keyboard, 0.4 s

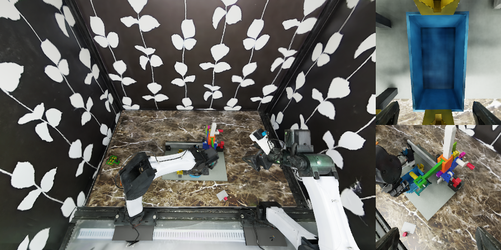R 277 578 323, -52 68 51, 71 2 70, 87. L 49 799 336, 1 97 25, 100 -1 -1, 84. Camera 883, 1 77 63, 100 -1 0

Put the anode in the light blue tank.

R> d7 r7 w2 e1 L> r11 s3
